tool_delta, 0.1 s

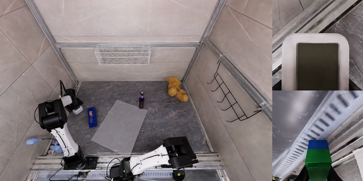R 7 830 71, 15 98 11, -61 0 79, 30. L -533 846 517, -33 91 26, 63 0 78, 78. Camera 866, 1 76 64, 100 -1 0

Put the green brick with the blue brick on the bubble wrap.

R500500497500500500470 L502500496501500499460
